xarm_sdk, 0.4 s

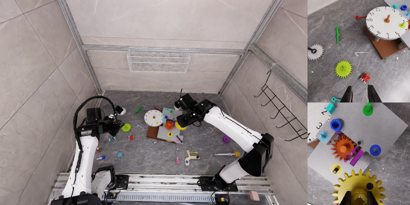R 286 -99 200, 29 13 -95, 44 -90 1, 22. L 256 258 222, 58 -46 -67, -62 -78 -1, 21. Camera -119 83 849, 65 -1 -76, 1 -100 3
right.set_servo_cartesian([286.0, -99.1, 199.6, 179.5, -18.5, 26.3])
right.set_gripper_position(202)
left.set_servo_cartesian([255.9, 258.2, 221.9, -179.5, -48.0, -39.0])
left.set_gripper_position(194)

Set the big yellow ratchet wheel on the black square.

right.set_servo_cartesian([236.9, -78.6, 202.2, 179.7, -19.9, 28.9])
right.set_gripper_position(95)
left.set_servo_cartesian([255.8, 258.1, 221.9, -179.5, -47.9, -38.8])
left.set_gripper_position(189)
